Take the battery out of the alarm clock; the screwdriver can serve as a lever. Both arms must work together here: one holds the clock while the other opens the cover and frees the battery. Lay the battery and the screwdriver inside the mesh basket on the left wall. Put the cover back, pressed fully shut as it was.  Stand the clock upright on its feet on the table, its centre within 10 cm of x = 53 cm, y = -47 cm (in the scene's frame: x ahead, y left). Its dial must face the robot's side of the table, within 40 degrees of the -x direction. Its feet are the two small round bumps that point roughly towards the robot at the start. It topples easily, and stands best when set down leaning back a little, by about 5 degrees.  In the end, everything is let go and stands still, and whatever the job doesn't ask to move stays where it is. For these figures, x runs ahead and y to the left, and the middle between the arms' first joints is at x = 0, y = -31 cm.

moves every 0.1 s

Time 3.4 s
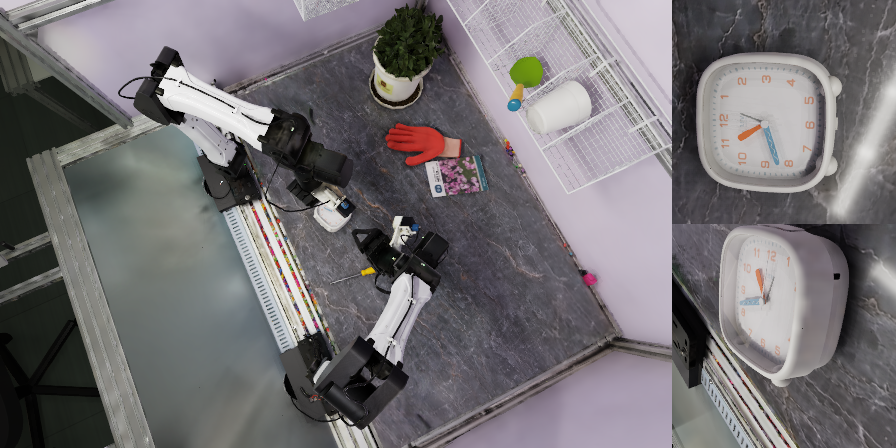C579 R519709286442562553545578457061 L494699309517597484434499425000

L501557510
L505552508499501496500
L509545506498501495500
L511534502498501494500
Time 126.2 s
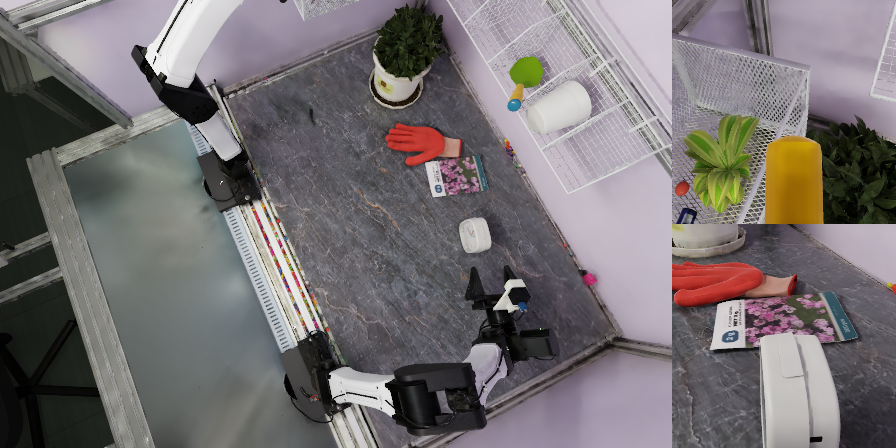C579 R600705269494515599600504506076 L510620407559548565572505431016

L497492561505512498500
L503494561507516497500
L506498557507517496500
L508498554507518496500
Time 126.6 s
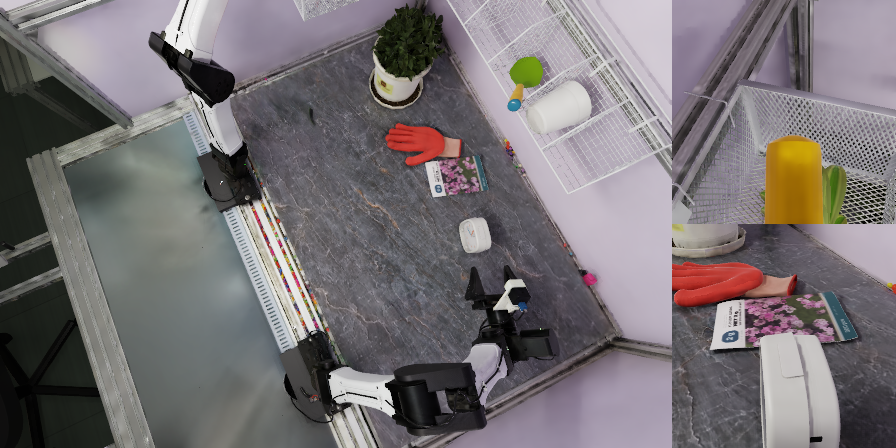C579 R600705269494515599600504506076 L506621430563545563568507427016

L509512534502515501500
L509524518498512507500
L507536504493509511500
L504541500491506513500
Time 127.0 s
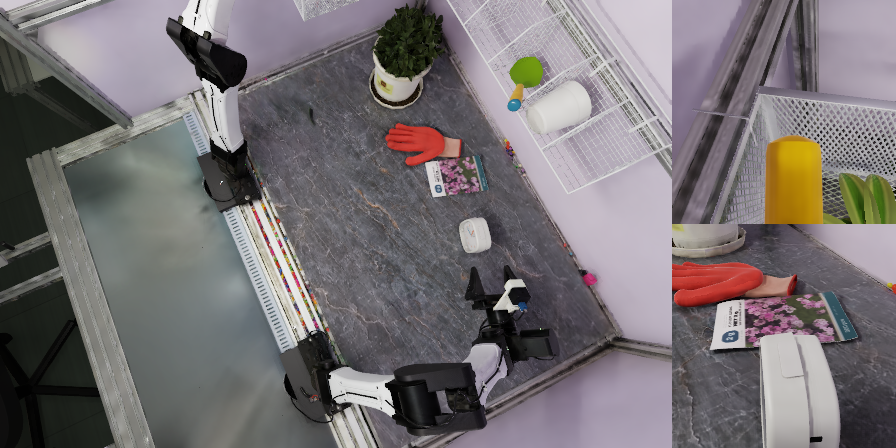C579 R600705269494515599600504506076 L507628439565550557562510422016

L501544498490504513500
L500544497490503512500
L499543498490501512500
L499545500490500512500
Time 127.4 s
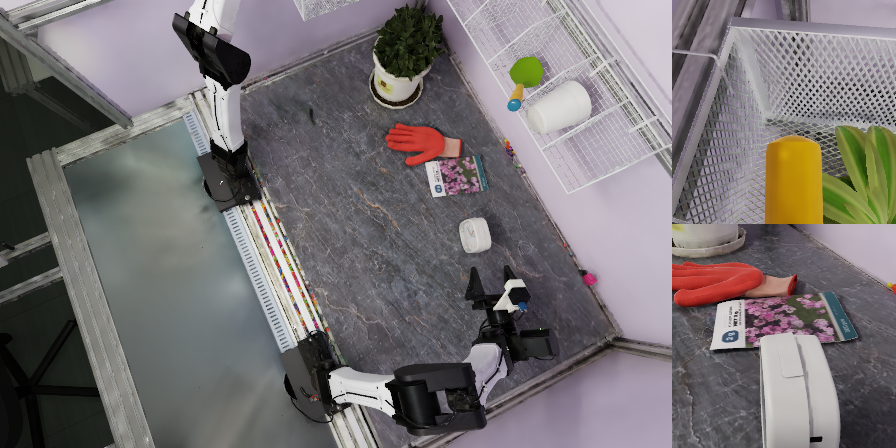C579 R600705269494515599600504506076 L507637439561559553559510420016

L499542500490500511500
L499540500491499511500
L499536500491499510500
L498534499491499510500
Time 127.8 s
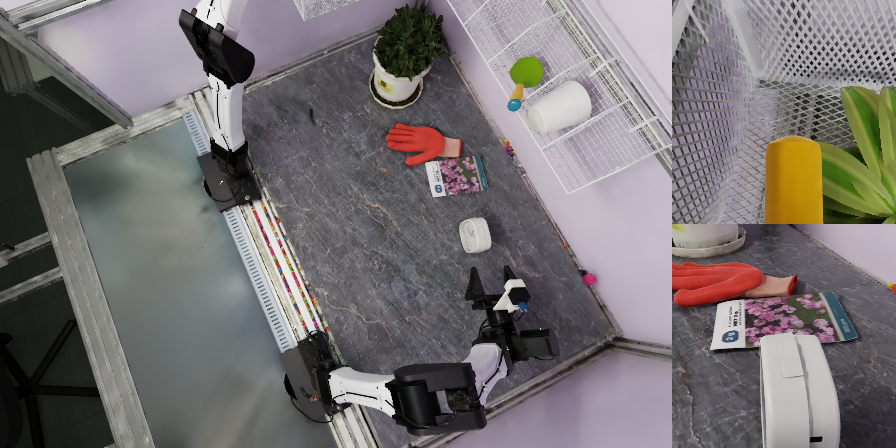C579 R600705269494515599600504506076 L507647439554569549559511420016

L498534499491499510500
L497530498492499509500
L497525497493500509500
L497523497493500508500
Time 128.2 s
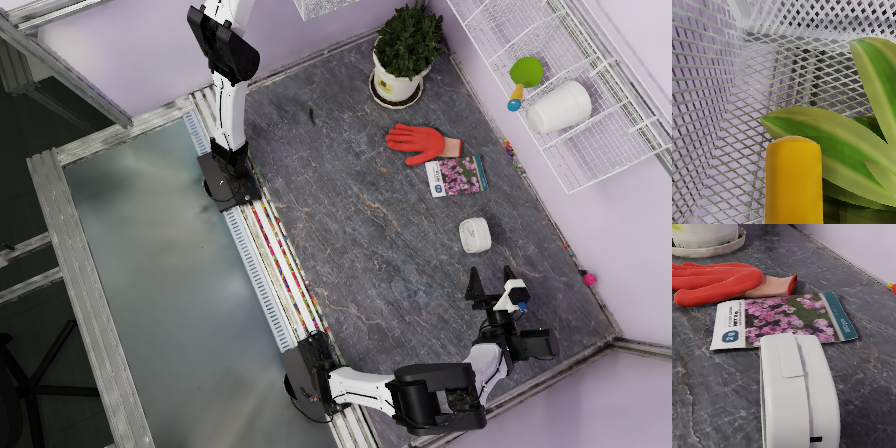C579 R600705269494515599600504506076 L507654439548575545558510420016

L497518498494500506500
L497516497495500505500
L497513496495500504500
L497513496495500504500
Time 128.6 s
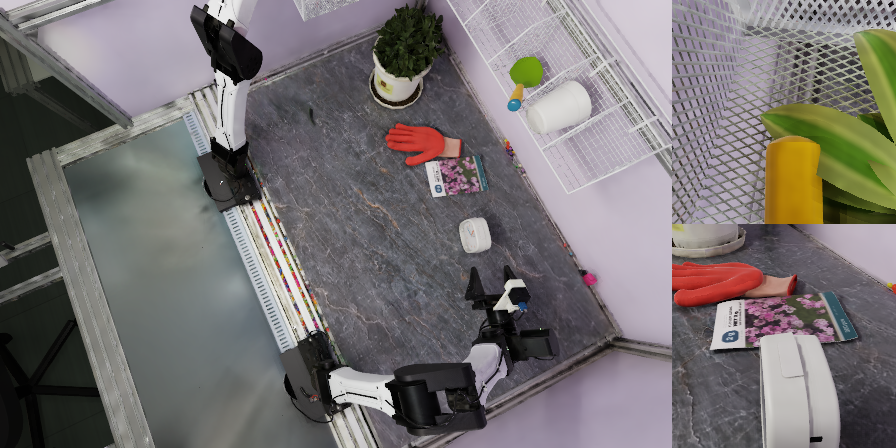C579 R600705269494515599600504506076 L507655439547576544558511420016

L497513496495500504500
L497514496495500504500
L498513496495500503500
L498513497496500503500
L498513497496500503500
L498512497496500503500
L498512497496500503500
L498512497496500503500
L498512497496500503500
L498511498496500503500
L498510498497500503500
L498510498497500502500
L498510498497500502500
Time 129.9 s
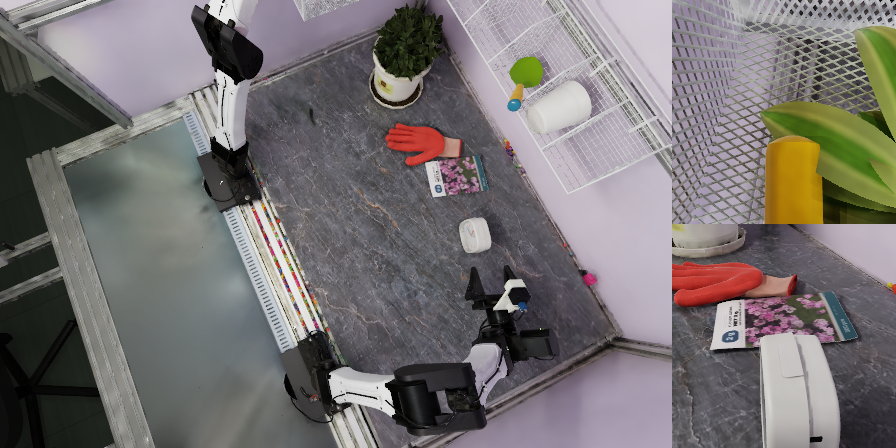C579 R600705269494515599600504506076 L507655439546577544558511420016

L498509497497500502500
L498509497497500502500
L498509497497500502500
L498508497497500502500
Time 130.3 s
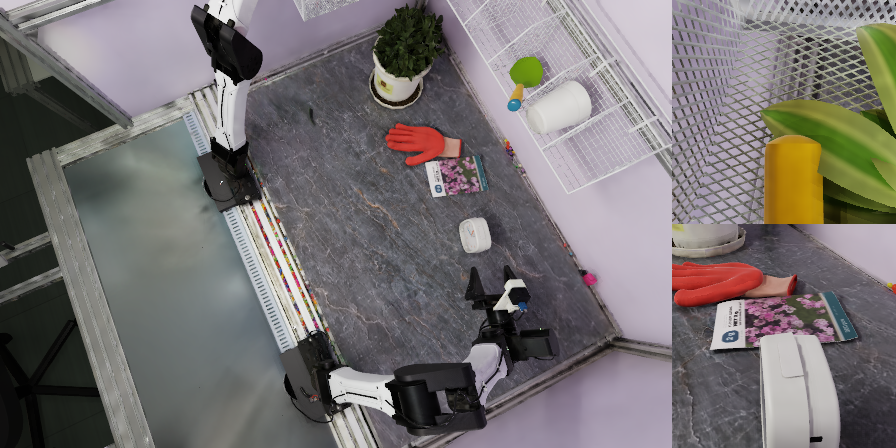C579 R600705269494515599600504506076 L507656439546577544558511420016

L498508497497500502500
L498507497497500502500
L498507497497500502500
L498507497497500502500
L498507497497500502500
L498507497497500502500
L499507497497500502500
L499506497497500502500
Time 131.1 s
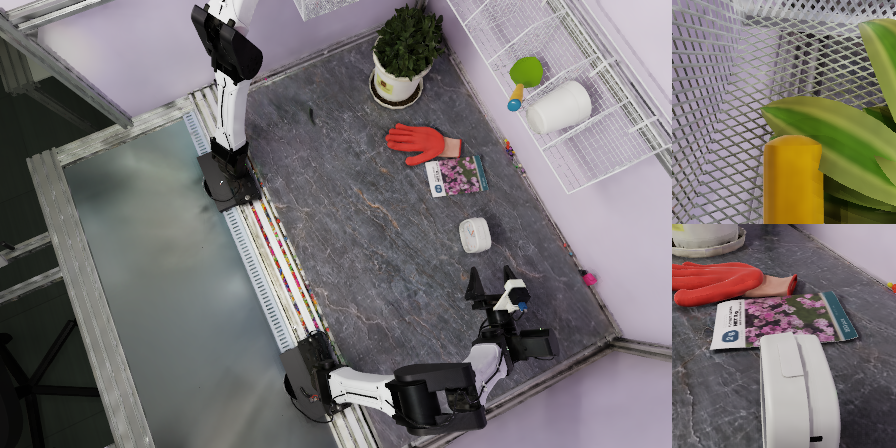C579 R600705269494515599600504506076 L507656439545578544559511420016

L499505497497500501500
L499505497
L499504497
L500504497
L499504497
L499504497
L500504497
L500504497
L500504497
L499504497
L500504497
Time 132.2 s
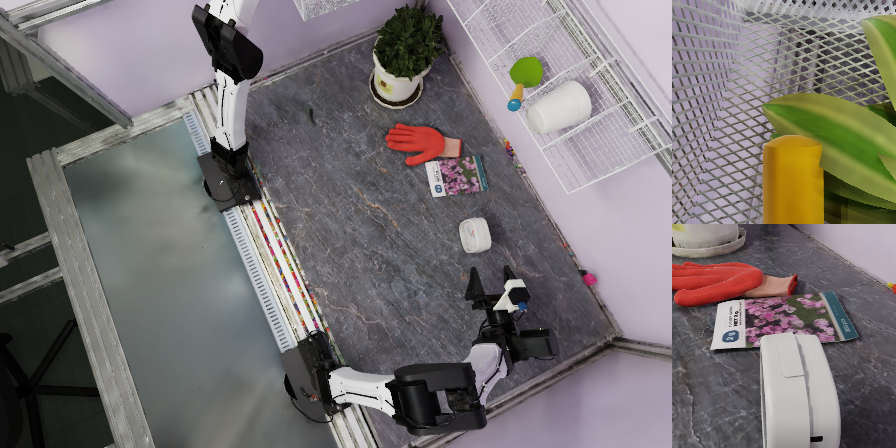C579 R600705269494515599600504506076 L507656439545578544559511420016

L500504497498500501516
L499504497498500501516
L501501499499501500511
L502497501
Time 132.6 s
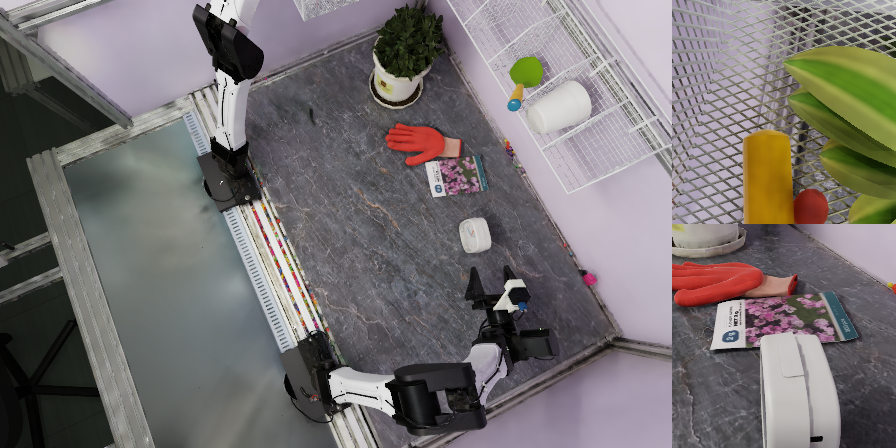C579 R600705269494515599600504506076 L506658438543580541558510419030

L502497501
L502497501
L501486501504500495500
L501475501506500492500
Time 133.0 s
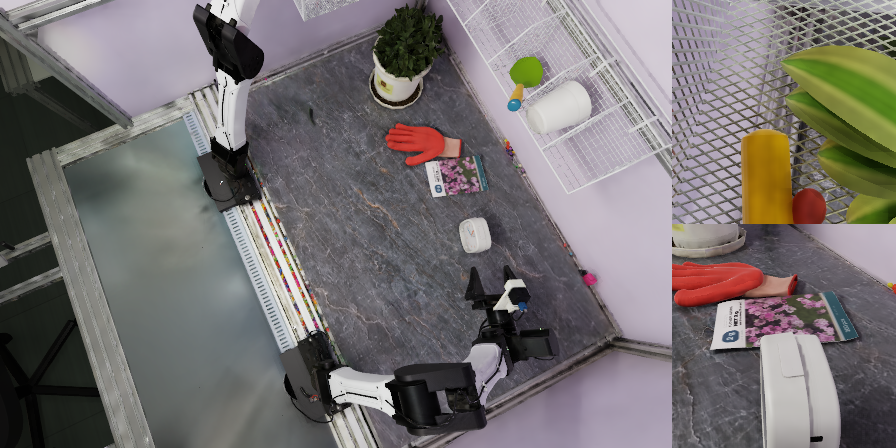C579 R600705269494515599600504506076 L506658438544580541558509419030

L501465501509500488500
L501453501511500486500
L500442500514500483500
L499429502517499480500
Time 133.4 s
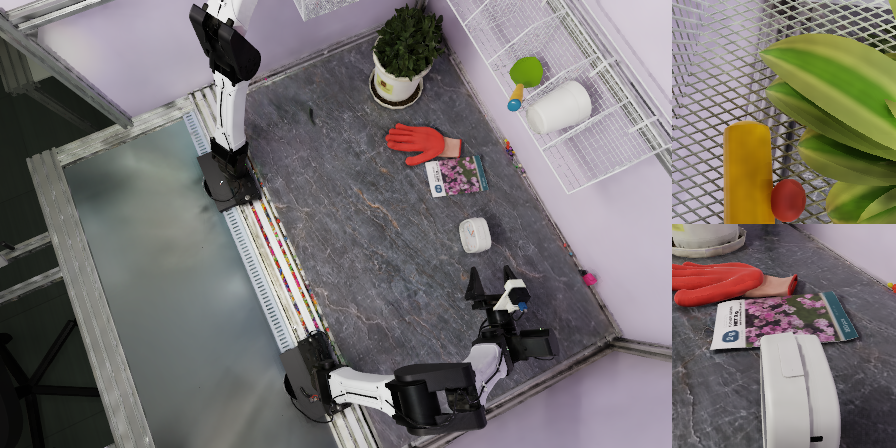C579 R600705269494515599600504506076 L506659436546580538557506418030

L495409494520497476500
L493389487523495473500
L488381471525490471500
L484380456524486471500
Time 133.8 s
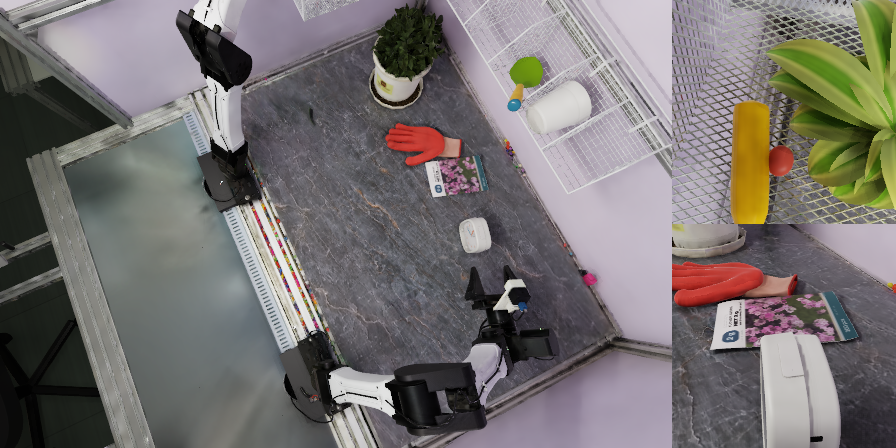C579 R600705269494515599600504506076 L503649430549575544563504423030

L482393449522483473516
L485403450521482474517
L489419457518485476516
L489435470514487479508
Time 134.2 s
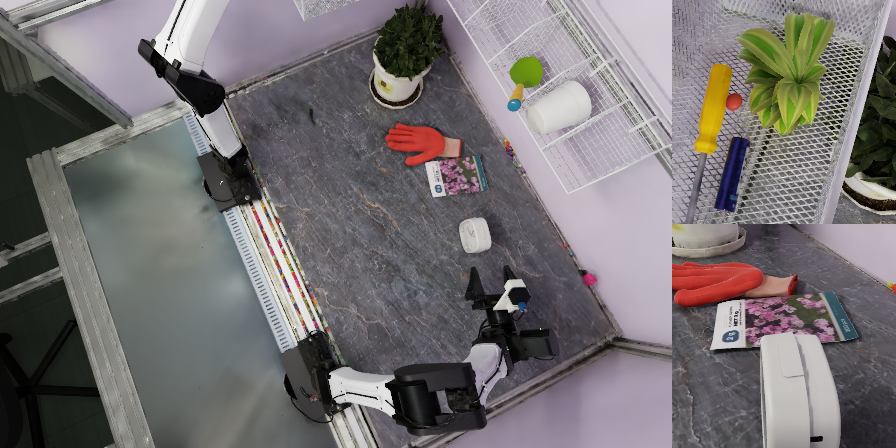C579 R600705269494515599600504506076 L500635412550567554572503430051

L491444492513488481500
L492447502514490483500
L494445504515493483500
L496444503516496483500
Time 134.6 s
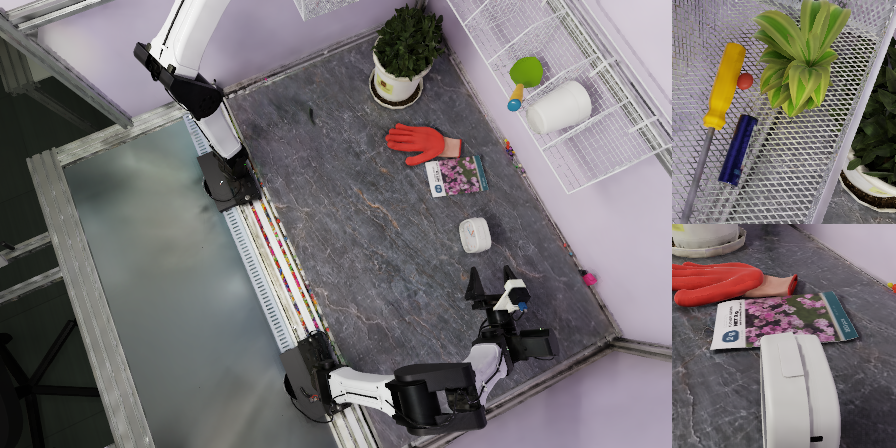C579 R600705269494515599600504506076 L498636411546568557577502436053

L498444502516497483500
L498444502516498483500
L499445502516498483500
L501449503515499484500
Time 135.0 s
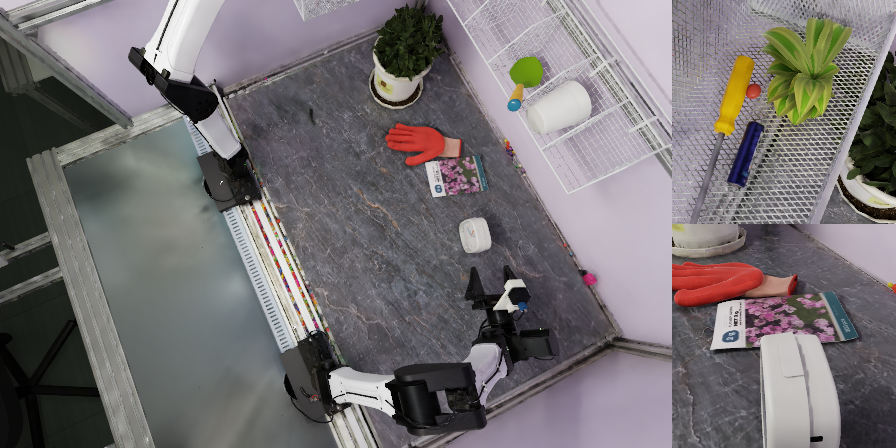C579 R600705269494515599600504506076 L496630410548563561578501437053

L504459506513499487500
L507473508509500491500
L509487509505500495500
L508494507503501497500
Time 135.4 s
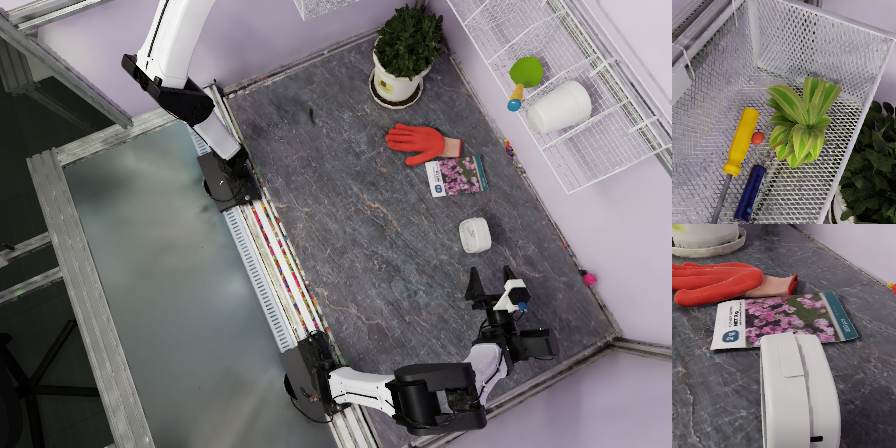C579 R600705269494515599600504506076 L496622410553553566578499438053

L506498506
L505502505
L504505503
L502506502
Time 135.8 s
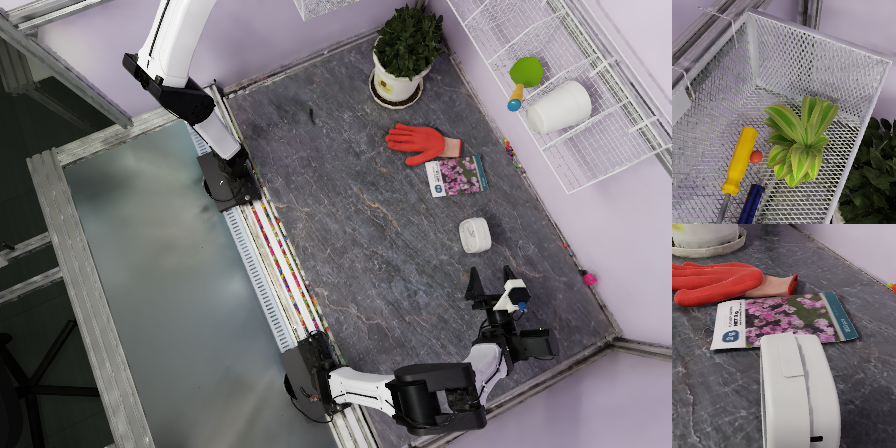C579 R600705269494515599600504506076 L498620411554550567578499438053

L501505501
L500504499
L499503499
L499503499
L499503499
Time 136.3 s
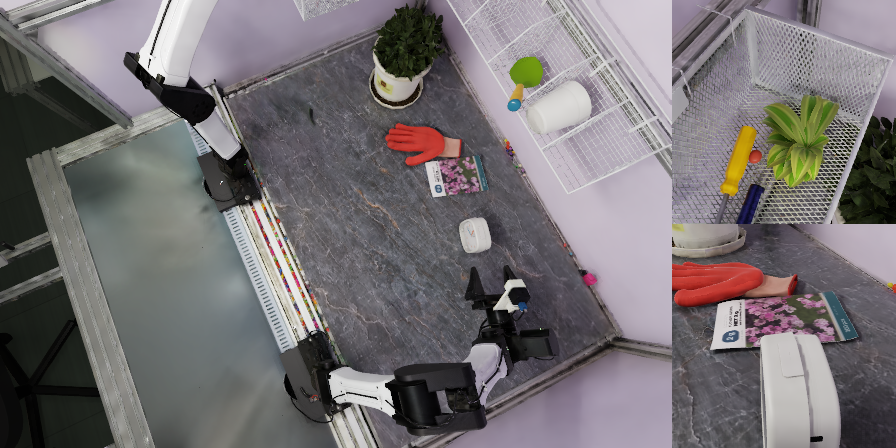C579 R600705269494515599600504506076 L498621412554551567578499438053

L499503499
L499503499
L499502499
hold
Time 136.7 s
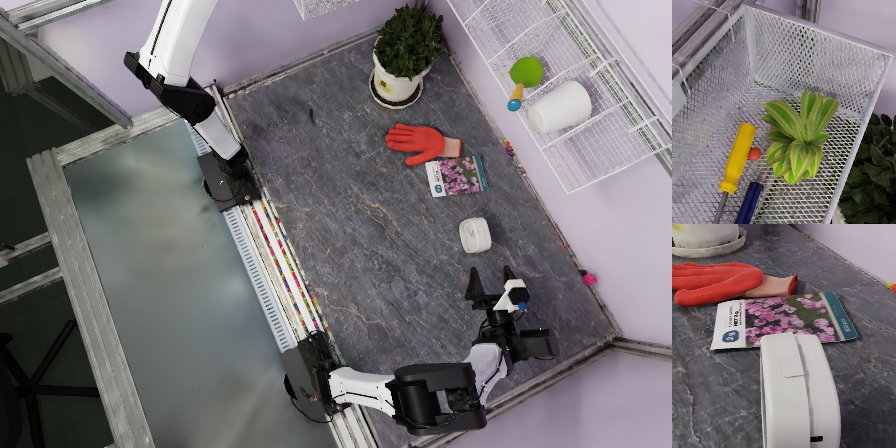C579 R600705269494515599600504506076 L498622412554551567578499438053

hold
hold
hold
hold
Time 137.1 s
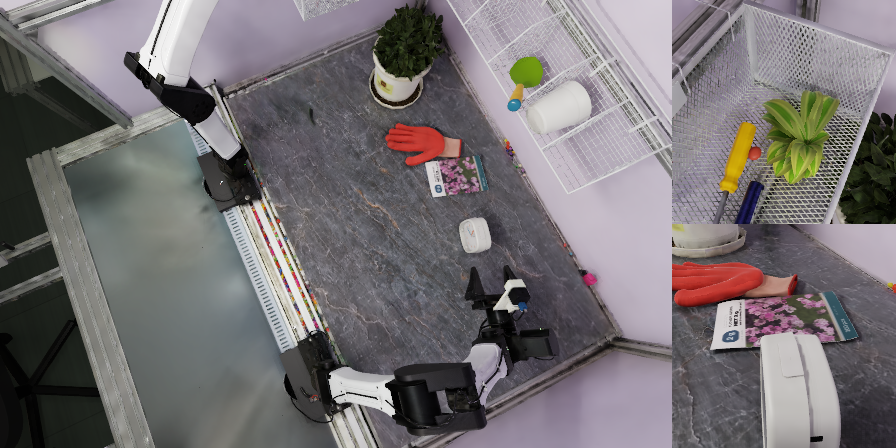C579 R600705269494515599600504506076 L498622412554552567578499437053

hold
hold
hold
hold
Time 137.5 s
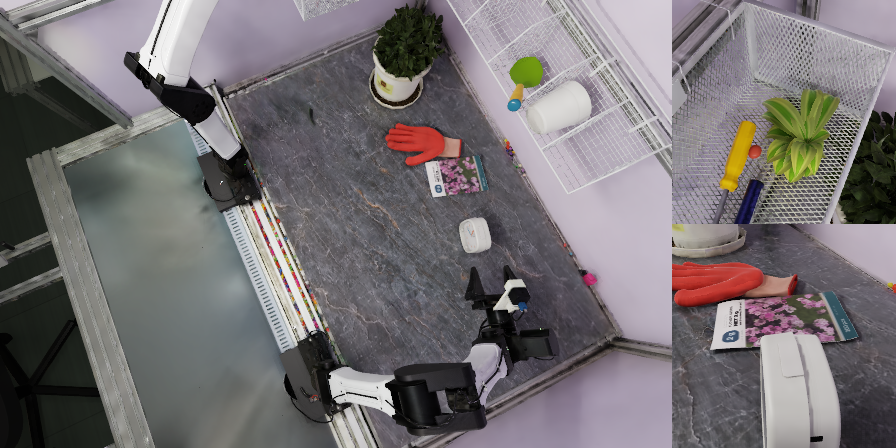C579 R600705269494515599600504506076 L498622412554552566578499437053

hold
hold
hold
hold
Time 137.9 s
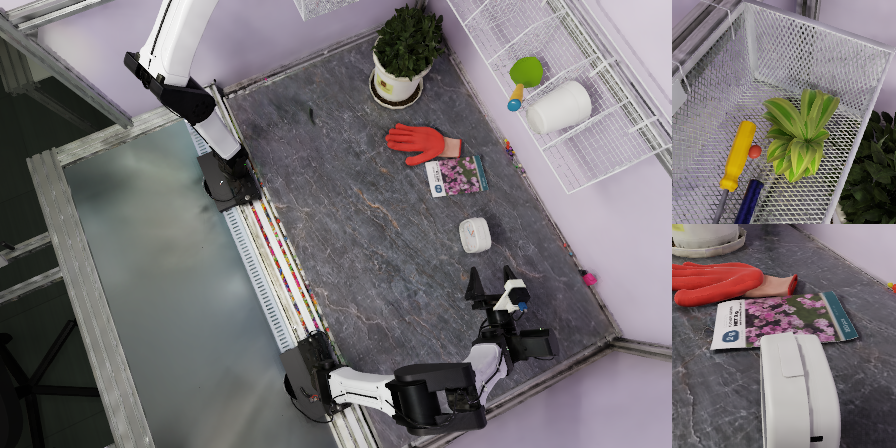C579 R600705269494515599600505506076 L498622412554552566578499437053

done
